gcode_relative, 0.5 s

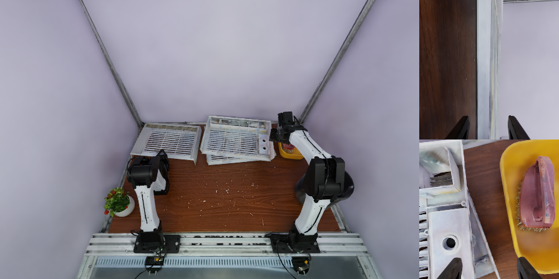R 499 -315 149, 54 -14 -83, -26 -97 0, 56. L 464 354 53, 97 20 -11, 12 0 99, 41. Camera -112 53 891, 63 2 -78, 0 -100 -2

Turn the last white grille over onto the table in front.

T1 G91 G1 X0.1 Y-1.0 Z0.6 A0.0 B0.0 C0.0 S55.7
T2 G91 G1 X-0.5 Y0.2 Z-1.0 A0.1 B0.2 C0.1 S41.9
